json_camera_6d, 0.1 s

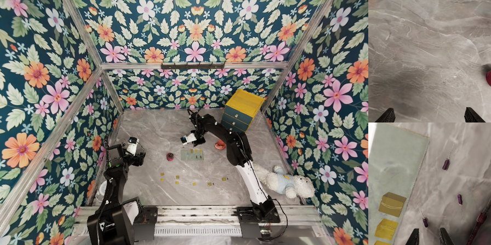R 68 143 1004, -23 66 72, -35 -74 57, 21. L -262 175 865, 21 -16 96, 97 19 -18, 70. Camera 906, -1 -63 -78
{"right": {"position": [0.068, 0.143, 1.004], "rotation": [-0.909, 0.116, -0.401, -0.347, -0.744, 0.571], "gripper": 0.021}, "left": {"position": [-0.262, 0.175, 0.865], "rotation": [0.151, -0.969, -0.196, 0.967, 0.186, -0.175], "gripper": 0.070}}

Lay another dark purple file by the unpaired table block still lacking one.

{"right": {"position": [0.068, 0.156, 1.014], "rotation": [-0.904, 0.121, -0.409, -0.364, -0.721, 0.590], "gripper": 0.020}, "left": {"position": [-0.262, 0.175, 0.865], "rotation": [0.152, -0.969, -0.196, 0.966, 0.187, -0.176], "gripper": 0.070}}
